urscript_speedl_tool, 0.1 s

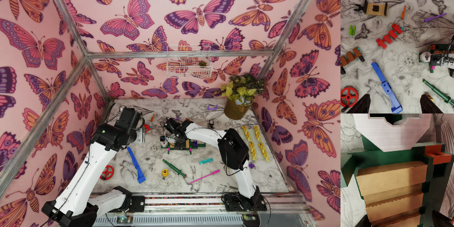R 47 837 449, 1 96 28, 2 -28 96, 70. L -176 602 362, -1 84 54, 100 1 1, 66. Camera 885, -1 78 63, 100 2 0

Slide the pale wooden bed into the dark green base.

speedl(in_tool([-0.007, 0.020, -0.094, 0.00, 0.00, 0.00]), a=5) # right
rq_move(71) # right
speedl(in_tool([-0.022, -0.114, 0.080, -0.10, -0.25, 0.42]), a=5) # left
rq_move(83) # left
